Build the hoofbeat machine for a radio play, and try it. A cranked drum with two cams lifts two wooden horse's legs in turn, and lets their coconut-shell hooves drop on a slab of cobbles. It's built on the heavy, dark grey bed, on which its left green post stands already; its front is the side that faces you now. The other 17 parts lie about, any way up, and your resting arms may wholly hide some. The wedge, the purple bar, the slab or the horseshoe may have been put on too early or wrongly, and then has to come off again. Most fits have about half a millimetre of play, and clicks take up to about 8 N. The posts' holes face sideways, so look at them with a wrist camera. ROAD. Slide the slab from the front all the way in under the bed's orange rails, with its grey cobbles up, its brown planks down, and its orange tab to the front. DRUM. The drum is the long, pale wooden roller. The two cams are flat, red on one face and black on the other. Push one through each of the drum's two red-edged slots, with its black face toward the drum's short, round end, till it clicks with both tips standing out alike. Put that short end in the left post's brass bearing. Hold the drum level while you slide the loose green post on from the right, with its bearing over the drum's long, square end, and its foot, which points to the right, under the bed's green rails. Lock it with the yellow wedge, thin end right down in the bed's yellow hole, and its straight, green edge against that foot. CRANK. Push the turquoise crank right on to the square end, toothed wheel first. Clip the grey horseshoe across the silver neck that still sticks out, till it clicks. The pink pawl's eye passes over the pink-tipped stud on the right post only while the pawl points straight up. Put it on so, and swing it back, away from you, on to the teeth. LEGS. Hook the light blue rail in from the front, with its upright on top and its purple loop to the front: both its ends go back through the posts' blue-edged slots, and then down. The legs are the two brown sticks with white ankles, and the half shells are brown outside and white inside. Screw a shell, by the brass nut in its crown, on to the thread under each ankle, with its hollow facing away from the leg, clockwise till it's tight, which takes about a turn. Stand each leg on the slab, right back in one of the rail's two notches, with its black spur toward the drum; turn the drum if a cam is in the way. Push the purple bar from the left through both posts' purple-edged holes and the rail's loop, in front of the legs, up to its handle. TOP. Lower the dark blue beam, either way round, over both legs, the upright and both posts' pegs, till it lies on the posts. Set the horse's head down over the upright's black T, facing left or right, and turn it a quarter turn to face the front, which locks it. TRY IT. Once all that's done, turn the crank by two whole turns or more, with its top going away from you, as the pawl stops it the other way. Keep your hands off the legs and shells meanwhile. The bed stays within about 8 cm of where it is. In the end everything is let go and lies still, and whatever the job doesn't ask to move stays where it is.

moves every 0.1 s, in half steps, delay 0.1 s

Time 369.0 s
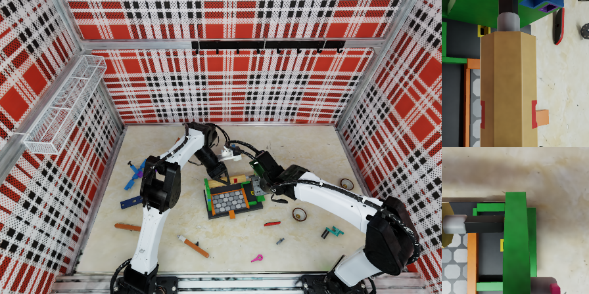C550 R536693363490587549598501518012 L506693368557573463516446418030

hold
hold
R497498498
R495500497
R492500498
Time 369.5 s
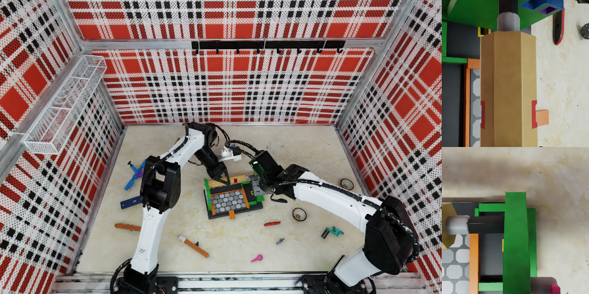C550 R536693363490587548598502518012 L506693368557573463516445418030

R492498498
R492498498
R493498496
R495498497
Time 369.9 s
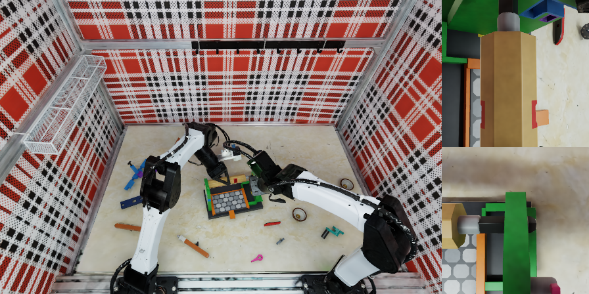C550 R534693363489587548598503518012 L506693368557573463516445418030

R495498497
R497498498
R495498497
R497498498
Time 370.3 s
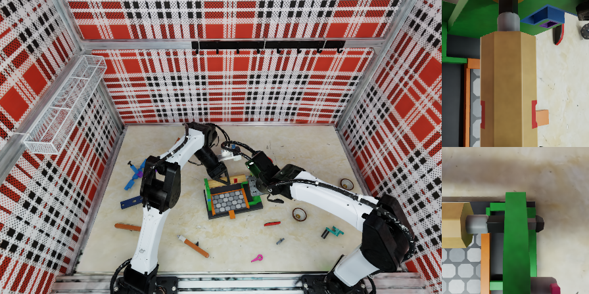C550 R533693362489587548598503518012 L506693368557573463516445418030

hold
hold
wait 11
L500500500500500500524
L500500500500500500524
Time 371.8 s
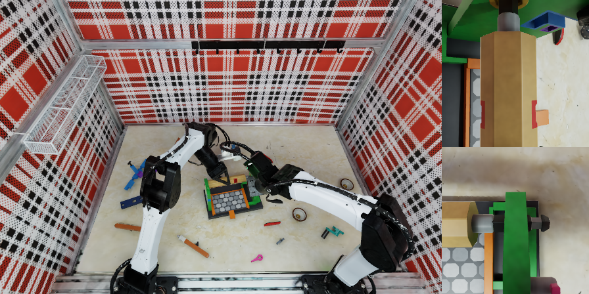C550 R532693362489587547598503518012 L506693368557573463516445418032

L500500500500500500521
hold
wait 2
L485482514504500498500
L469462526505502499500
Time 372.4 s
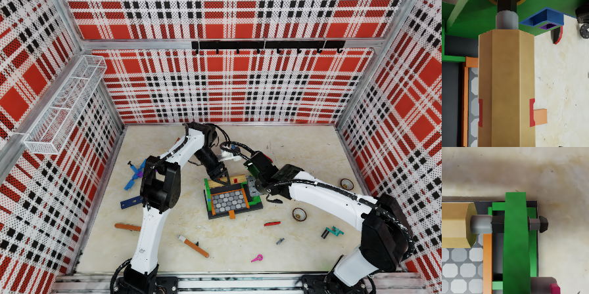C550 R532693362489587548598502518012 L506692367557573462517445418053

L458448536508498502500
L451450541509496508500
L438464519503480530500
L427474501498468547500
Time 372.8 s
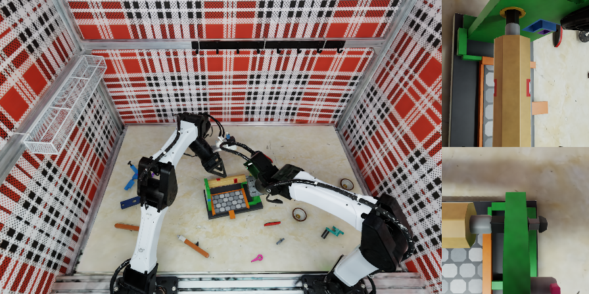C550 R532693362489587548598502518012 L500682374558576470520451415053

L408462490501444566500
L393434488513426577500
L383428494526410575500
L383440506537402571500
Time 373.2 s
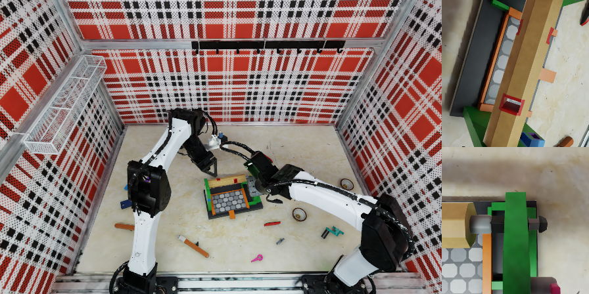C550 R532693362489587548598502518012 L489678370540589480552460425053

L392472511538402557500
L405490521540408547500
L433502523534430534500
L456500520531452523500
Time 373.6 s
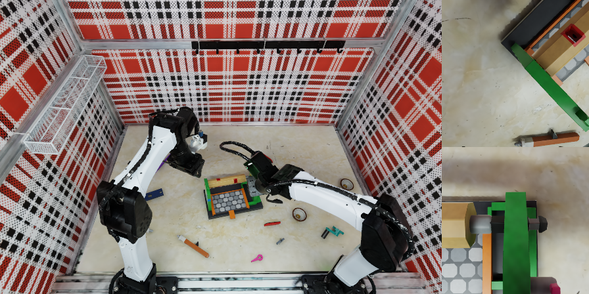C550 R532693362489587548598502518012 L471672365514599506589490455053

L476496525524470514500
L487494527519482507500
L495490532519490504500
L497492529514494504500
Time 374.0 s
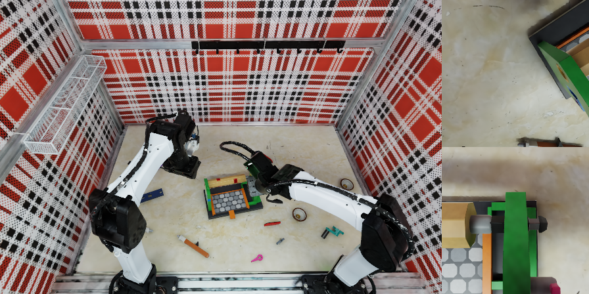C550 R532693362489587548598502518012 L469673365508599511593496464053

L498492524514496504500
L498490524514496504500
L500492521512496503500
L499492513509498501500
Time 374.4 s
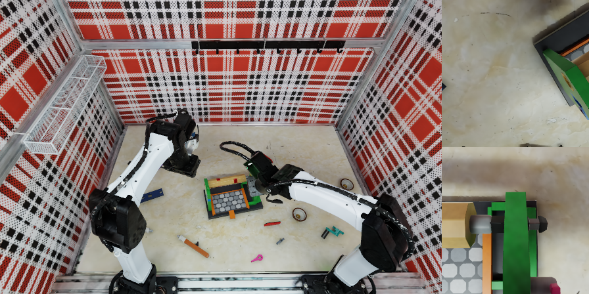C550 R532693362489587548598502518012 L468673367507599515594499466053

L500494507
L501496503
hold
hold
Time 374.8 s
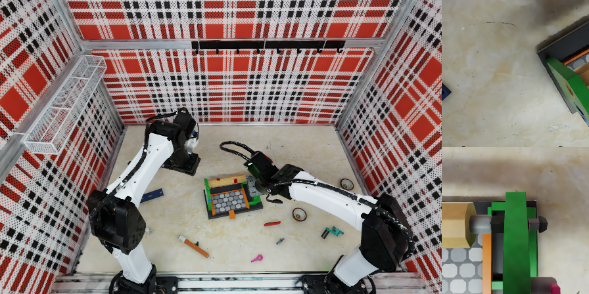C550 R532693362489587548598502518012 L468672368507598518594500466053

hold
R494500499
R488498497
R481498496
R475498495
R471498494
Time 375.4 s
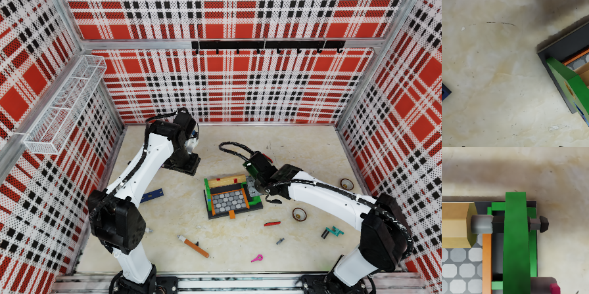C550 R532693362491587548598500518012 L468672368507598518594500466053

R466498494
R462496494499500509490
R456494495497498512490
R449488496499498518490
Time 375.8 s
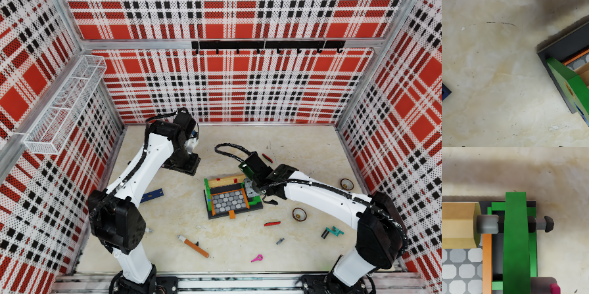C550 R531693362494587549598497517012 L468672368507598518594500466053

R441484498501496522490
R443484499502496524490
R445484498500496523490
R447484499500496523490
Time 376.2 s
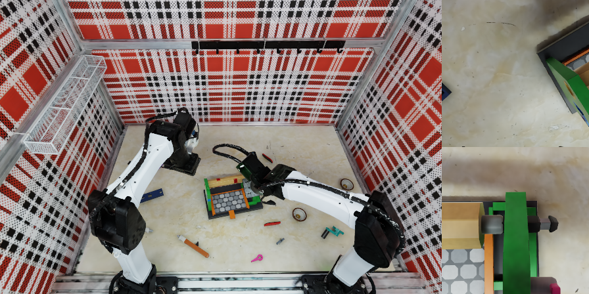C550 R530693362495587549598496517012 L468672368507598518594500466053

R447484499500494523490
R449484500500494523490
R449484500500494523490
R452484500500494523490
R453484501501496522490
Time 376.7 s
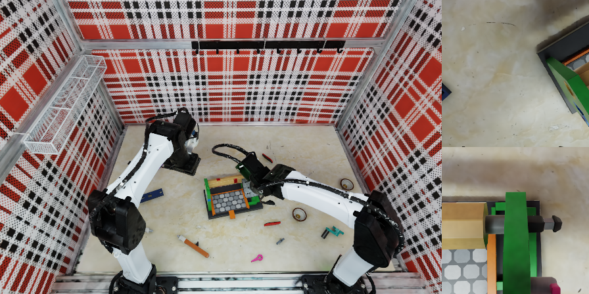C550 R530693362495587549599496517012 L468672368507598518594500466053

R455484502501494522490
R484490507499492530490
R512496512495492536490
R497496505497488526490
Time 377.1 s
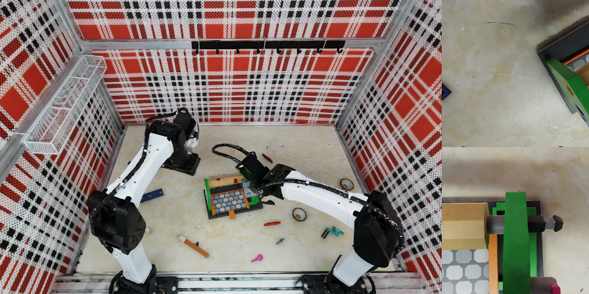C550 R530693362493587548599499516012 L468672368507598518594500466053

R471496497500486507490
R472496500503490506490
R479496504503494515490
R474496501504496505490
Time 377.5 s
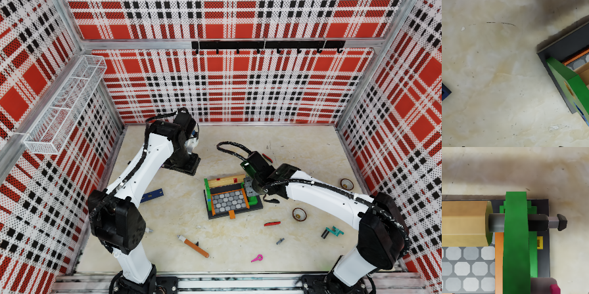C550 R529693361488588546598505518012 L468672368507598518594500466053

R455496497505496491490
R460494502506498497490
R473490507506500506490
R483490509506498513490
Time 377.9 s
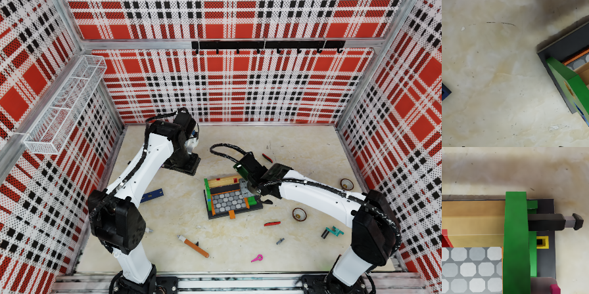C550 R526693361492588547599500517012 L468672368507598518594500466053

R483490509506498513490
R483490509506498513490
R483490509505498512490
R483490509506496513490
R483490509506496513490
R483490509505498512490
R483490509505498512490
R483490509505498512490
R483490509505498512490
R496496507502500504490
R509502505499504497490
R509502505501504498519
R509500505501504498519
R509500505501504498516
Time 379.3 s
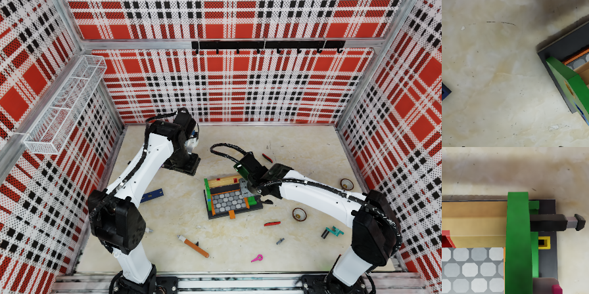C550 R524692361486587547598506518030 L468672368506598518594500466053

R525508501498504487500
R527510502498504487500
R527510502499504486500
R530492485497504485500
R532472470496504484500
R528458463496502486500
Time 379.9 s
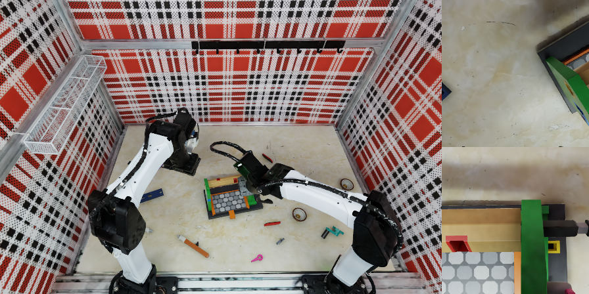C550 R524690361486587547598506517030 L468672368506598518594500466053

R527454462498502487500
R526474471495502488500
R527496478495502485500
R536520482491504481500
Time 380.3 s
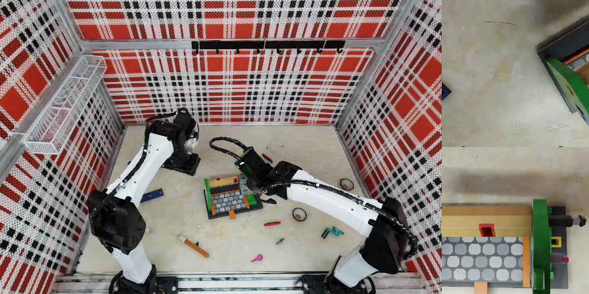C550 R522680359482584551598509519030 L468672368506598518594500466053

R539532481489506480500
R538530483489504480500
R538530483489504480500
R536528486491504481500
